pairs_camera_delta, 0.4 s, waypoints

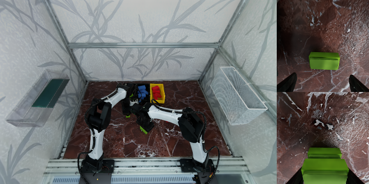R 44 254 867, -1 64 77, 72 54 -44, 63. L -89 139 946, 0 63 78, 19 76 -62, 87. Camera 884, 0 -64 -77

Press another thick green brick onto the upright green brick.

R: position x=-1 y=+1 z=+3 rotation rx=+0.4 ry=+0.9 rz=+0.5 grip=-41 | L: grip=+1
